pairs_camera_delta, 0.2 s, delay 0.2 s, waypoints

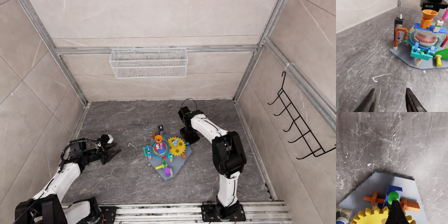R 120 171 923, 2 60 80, 52 68 -52, 0. L -270 189 831, 73 -15 67, 60 61 -52, 40. Camera 896, -1 -64 -77

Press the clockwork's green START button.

R: position x=-2 y=+10 z=+10 rotation rx=+0.8 ry=-0.2 rz=+0.2 | L: position x=+0 y=+0 z=+1 rotation rx=+0.0 ry=+0.1 rz=+0.2 grip=+1
